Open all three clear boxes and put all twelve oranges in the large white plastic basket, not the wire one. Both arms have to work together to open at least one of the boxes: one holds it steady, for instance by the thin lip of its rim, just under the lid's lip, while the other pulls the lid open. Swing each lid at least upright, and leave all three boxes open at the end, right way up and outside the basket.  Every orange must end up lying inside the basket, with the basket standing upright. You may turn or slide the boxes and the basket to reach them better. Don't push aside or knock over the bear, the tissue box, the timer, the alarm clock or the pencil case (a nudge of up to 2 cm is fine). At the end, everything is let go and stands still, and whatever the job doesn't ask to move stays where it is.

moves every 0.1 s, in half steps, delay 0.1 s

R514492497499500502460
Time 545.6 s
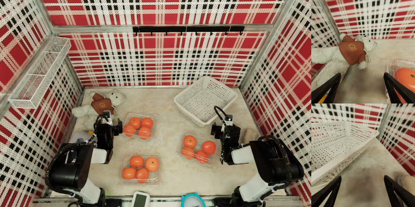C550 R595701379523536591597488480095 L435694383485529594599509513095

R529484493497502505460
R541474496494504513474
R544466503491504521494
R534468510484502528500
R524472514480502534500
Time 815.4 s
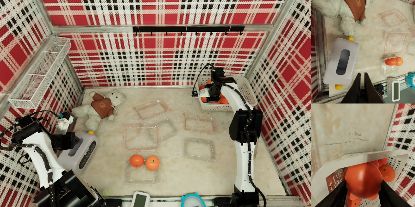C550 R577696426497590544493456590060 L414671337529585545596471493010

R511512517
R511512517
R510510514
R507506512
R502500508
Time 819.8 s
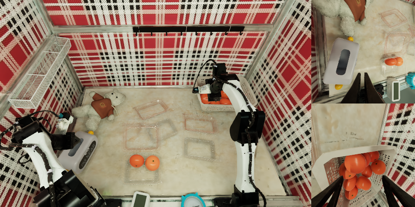C550 R576683425497588548489452587087 L414671337529585545596471493010

R450362455518476495500
R445358442516474494500
R432356422514468493500
R444374439516474494500
R443376431516472494500
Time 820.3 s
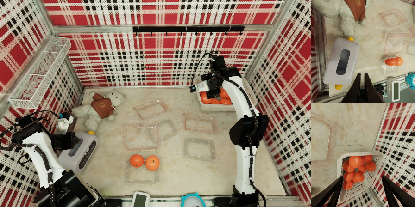C550 R564666414493587549474451583087 L414671337529585545596471493010

R446398433513474494500
R442412428509474494500
R434416425509472494500
R455428444509480497500
R456436447508480496500
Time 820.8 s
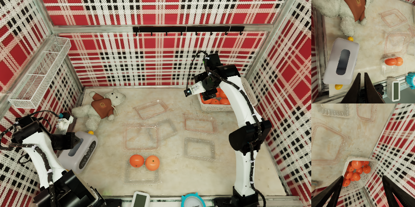C550 R552658403489588545460454579087 L414671337529585545596471493010

R453442445508480496500
R440446434505476496500
R450450445507480497500
R450456445506480499500
R451464446504482498500
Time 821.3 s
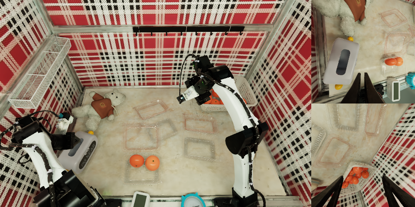C550 R543658394488591540450459576087 L414671337529585545596471493010

R441470440502480497500
R450470448504482498500
R452478449503484499500
R455486449501484498500
R446490443499482497500
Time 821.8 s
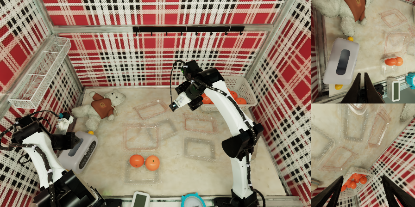C550 R532660385487593534440465572087 L414671337529585545596471493010

R453480455503486499500
R452484454503486499500
R453494452499486497500
R444504444497484498500
R454502453498488499500
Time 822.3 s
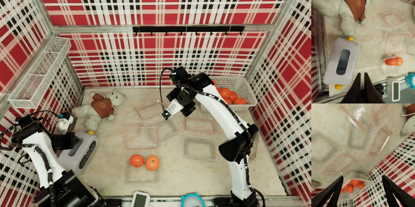C550 R520662375487595529430470565087 L414671337529585545596471493010

R453508455497488498500
R452508454497488498500
R442512447497484498500
R450512455497486498500
R450516455496486499500
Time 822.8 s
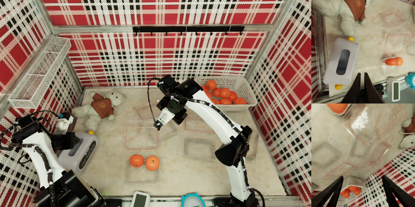C550 R511665366486596525424474559087 L414671337529585545596471493010

R452520454494486498500
R443524445494482498500
R449520454494484498500
R447518450494484501500
R445516449494484501500
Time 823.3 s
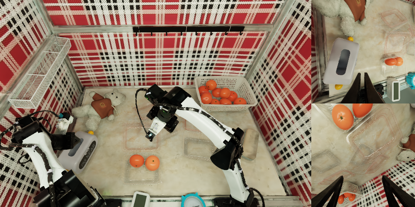C550 R501670357487597520417478552087 L414671337529585545596471493010

R436512441495480504500
R444506451497484505500
R442504450497482508500
R439500450499482509500
R429502444498478511500
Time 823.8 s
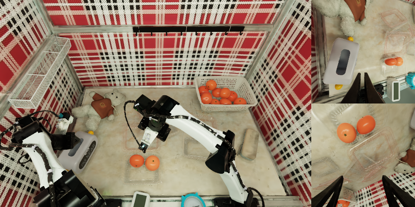C550 R492674347488598516412482543087 L414671337529585545596471493010

R435500453498482511500
R438510452497482508500
R440516453497480508500
R436522448496478507500
R442514454497482508500
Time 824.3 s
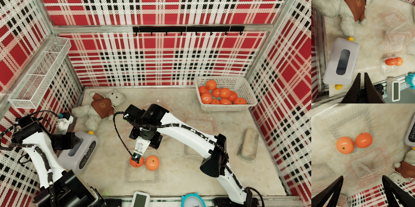C550 R482679337487598511407483533087 L414671337529585545596471493010

R452520464497484505500
R466522475496488502500
R469524482496490502500
R472524481496490502500
R473518480496490502500
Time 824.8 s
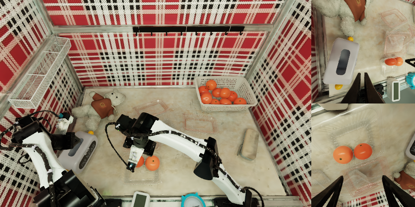C550 R477686332489599508405487528087 L414671337529585545596471493010

R475508483497490505500
R478506486497492505500
R483506489497494505500
R483506489498494503500
R483510489496494502500
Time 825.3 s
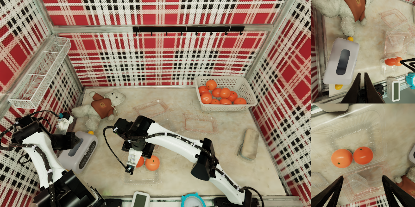C550 R476690331491599507404490527087 L414671337529585545596471493010

R486516488496494502500
R486508488496494502500
R489500488498494503500
R487496487497494505500
R489494488497494505500
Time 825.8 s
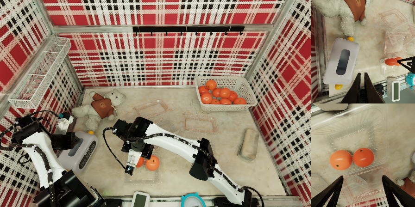C550 R475693331493600506404491527087 L414671337529585545596471493010

R489494488498494506500
R489494488498494506500
R489494491499494504500
R493490493
R494490498
R497490501
